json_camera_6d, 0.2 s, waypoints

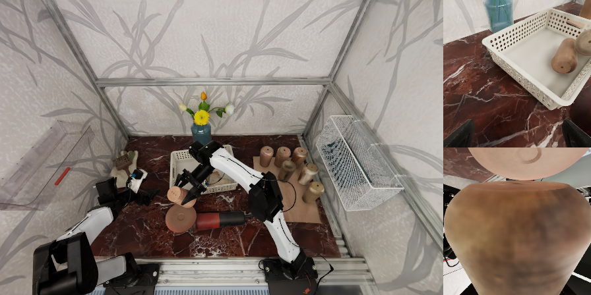R -158 182 686, -68 72 -15, 68 54 -50, 59. L -325 175 840, 53 -24 81, 80 44 -39, 95. Camera 878, -1 -65 -76
{"right": {"position": [-0.158, 0.182, 0.686], "rotation": [0.276, 0.438, 0.855, 0.679, 0.541, -0.496], "gripper": 0.059}, "left": {"position": [-0.325, 0.175, 0.840], "rotation": [0.268, -0.865, -0.424, 0.805, 0.443, -0.395], "gripper": 0.095}}

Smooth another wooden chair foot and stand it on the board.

{"right": {"position": [-0.132, 0.146, 0.629], "rotation": [0.253, 0.438, 0.863, 0.656, 0.578, -0.485], "gripper": 0.019}, "left": {"position": [-0.325, 0.175, 0.840], "rotation": [0.268, -0.865, -0.424, 0.805, 0.443, -0.395], "gripper": 0.094}}
